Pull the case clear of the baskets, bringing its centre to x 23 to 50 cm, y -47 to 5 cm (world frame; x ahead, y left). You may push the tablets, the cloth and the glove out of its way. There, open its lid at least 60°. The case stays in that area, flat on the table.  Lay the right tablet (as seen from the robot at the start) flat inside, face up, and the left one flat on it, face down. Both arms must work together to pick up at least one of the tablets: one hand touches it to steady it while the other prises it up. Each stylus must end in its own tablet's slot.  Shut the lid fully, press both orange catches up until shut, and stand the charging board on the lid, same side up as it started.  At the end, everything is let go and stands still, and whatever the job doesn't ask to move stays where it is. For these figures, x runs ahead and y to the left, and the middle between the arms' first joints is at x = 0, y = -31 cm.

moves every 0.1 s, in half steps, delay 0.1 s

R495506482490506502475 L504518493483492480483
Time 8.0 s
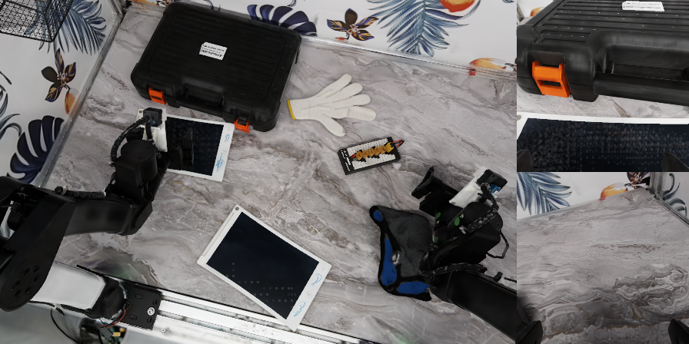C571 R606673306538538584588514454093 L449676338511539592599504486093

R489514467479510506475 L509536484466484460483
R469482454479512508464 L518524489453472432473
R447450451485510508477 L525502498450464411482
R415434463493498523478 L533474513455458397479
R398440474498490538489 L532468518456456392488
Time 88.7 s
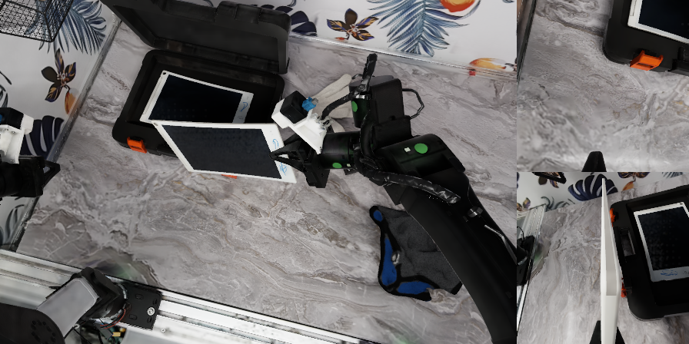C571 R506634307417551520531512594004 L403653304523583551597479490000

R431442631678456475496 L519508503501506490500
R438456619676448468496 L516508503501506490500
R442462612676442463496 L519508503501506490500
R446466607670442463496 L516508503502504491500
R446472601662442464496 L514504502502504494500
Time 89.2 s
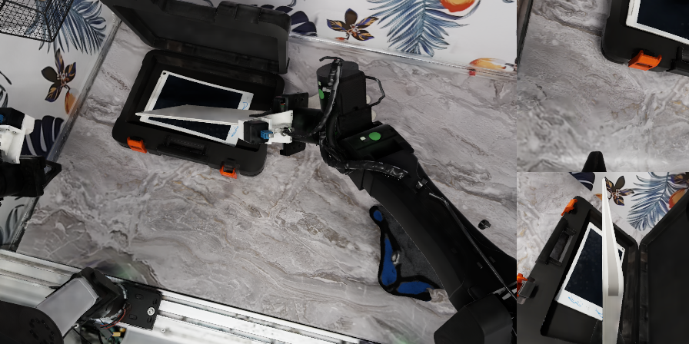C571 R498640326420547539496432574004 L404653304525583550597477489000

R445482593634448471496 L507500501
R444490589610456477496 L503498503
R442494585577466488496
R440498581553474494496
R440492575540482503496
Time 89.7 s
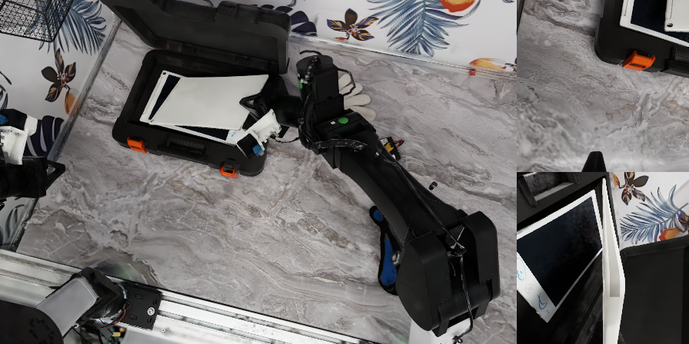C571 R492651342421545542464411527004 L405654304527582551596475488000

R446492565530484508496
R455492548526486512496
R462488541527486515496
R471486527525488514496
R473482522522488514496
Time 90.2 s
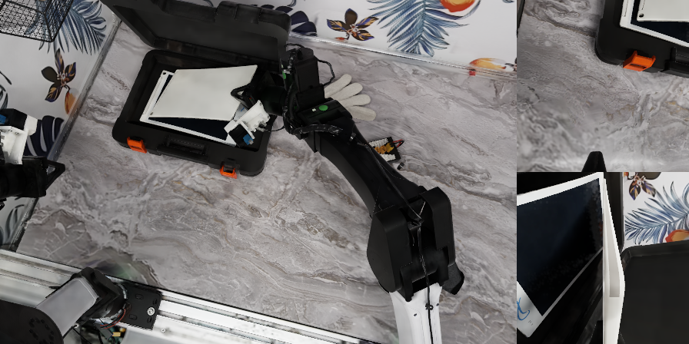C571 R487659351422545543461411521004 L405654304527582551596475488000

R476478516521488513496
R477476514518488513496
R478476513518488513496
R478474513518488513496
R478474510518488513496
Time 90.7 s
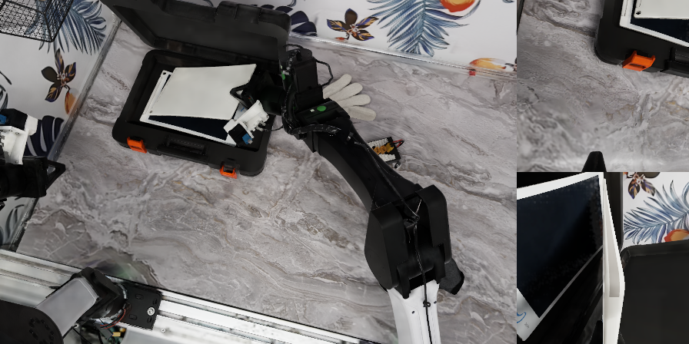C571 R487659352421544543461410520004 L405654304527582551596475488000

R478474510518488513496
R481474510516488512496
R483470507515490510496
R488466505515492508496
R493466505513496506496
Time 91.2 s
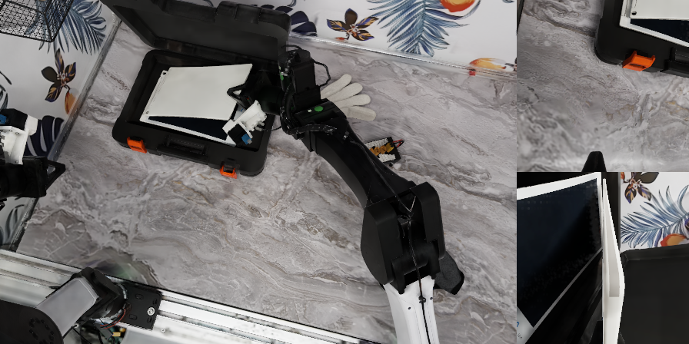C571 R485660353418540541463409517004 L405654304527582551596475488000

R495470506512498505496
R499478504507500504496
R500484503
R502490501
R502492501
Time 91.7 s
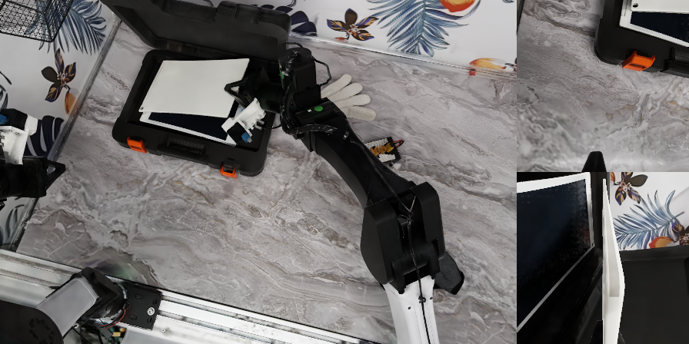C571 R484657353417536542465407511004 L405654304527582551596475488000

R503494500
R503494500
R503494500
R503494500
R503494500
R503494500
R503494500
R503494500
R502494501
R502494501
R500496503503502500496
R500498506504502501496
R498508506
R495518506
R493532505504502501509
R492548503500502500500
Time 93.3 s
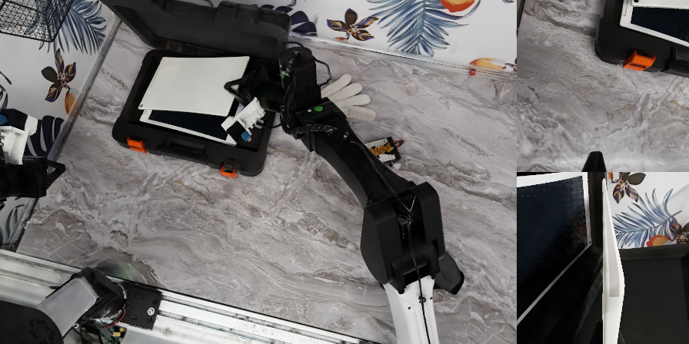C571 R484656354417534543466406509004 L405654304527582551596475488000

R493556502496502499514
R493560499491502498510
R496574499487504491515
R500584497482506484509
R507604495476514473513 L499500502500498497500
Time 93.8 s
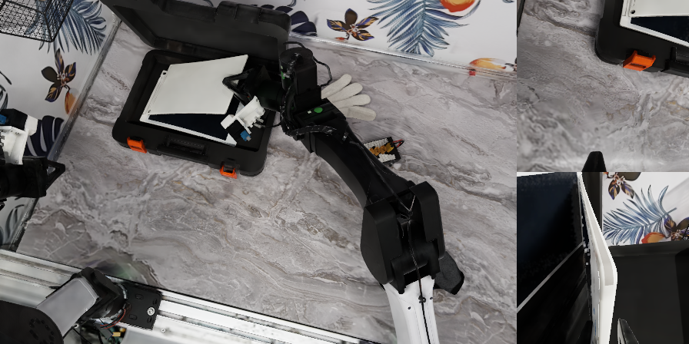C571 R484656355417532545467406507022 L405654304527582551596475488000

R511618491469520462508 L497498503
R513624488466524454512 L496494510501486493514
R517626486464526450508 L494490519502476491508
R519624487466528451500 L513470543507452480516
R522634487466530451500 L533454563512434471509
